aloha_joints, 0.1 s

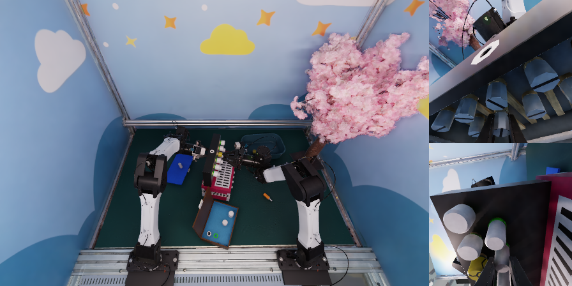R joints 22 123 61 63 -57 98, 414 6 164, 22 98 2, -12 4 -99, 18. L joints -9 130 102 -46 81 109, 426 64 165, -12 -98 -15, -81 18 -56, 16. Camera -131 65 903, 65 -1 -76, -1 -100 1
[-0.160, 2.269, 1.773, -0.802, 1.411, 1.900, 0.17, 0.378, 2.138, 1.064, 1.101, -0.991, 1.705, 0.19]

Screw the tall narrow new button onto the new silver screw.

[-0.159, 2.271, 1.777, -0.808, 1.412, 1.896, 0.30, 0.378, 2.138, 1.065, 1.101, -0.992, 1.705, 0.00]
